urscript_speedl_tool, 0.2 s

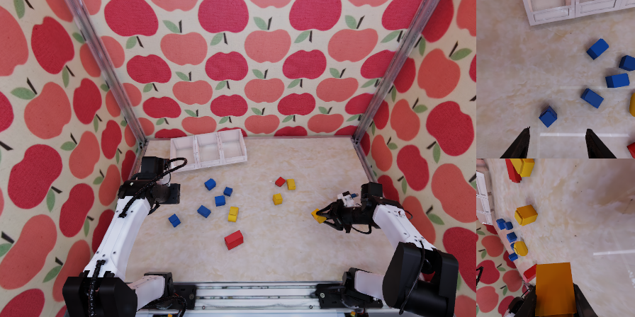R 291 781 366, -65 70 31, 55 70 -45, 32. L -260 698 419, 0 87 49, 100 0 -1, 56. Camera 883, -2 77 64, 100 2 0

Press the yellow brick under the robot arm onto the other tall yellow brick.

speedl(in_tool([-0.025, -0.172, 0.130, -0.45, -0.52, 0.98]), a=5) # right
rq_move(205) # right
speedl(in_tool([0.000, 0.000, 0.000, 0.00, 0.00, 0.00]), a=5) # left
rq_move(103) # left
